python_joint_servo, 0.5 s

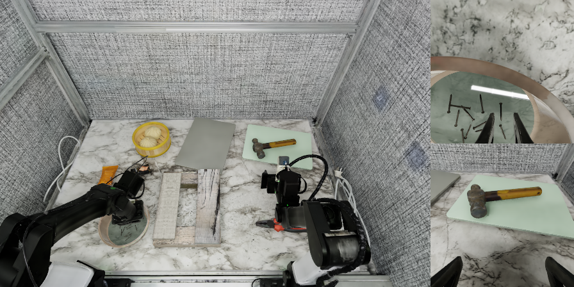R joints 3 89 22 42 5 2, 386 -307 74, 90 -7 -42, -6 -100 5, 92. L joints -21 81 41 -41 -4 -33, 228 229 24, 17 2 -99, 20 -98 2, 18. Camera -131 -64 872, 64 0 -77, 0 -100 0
right.servo_j([0.047, 1.558, 0.385, 0.735, 0.091, 0.027])
right.gripper.move(0.092)
left.servo_j([-0.364, 1.407, 0.708, -0.711, -0.071, -0.568])
left.gripper.move(0.018)

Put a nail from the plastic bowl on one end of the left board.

left.servo_j([-0.361, 1.444, 0.714, -0.711, -0.070, -0.566])
